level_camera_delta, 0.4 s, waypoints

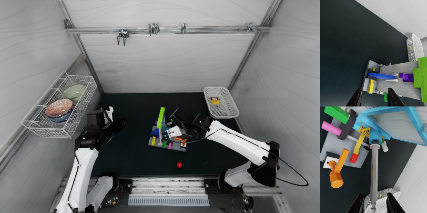R 109 638 383, -9 84 54, -32 -54 78, 29. L -204 606 398, 40 57 72, 79 -61 4, 36. Camera 862, -1 76 65, 100 1 0

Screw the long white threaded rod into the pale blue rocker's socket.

R507495498501501499501 L500500500500500500501
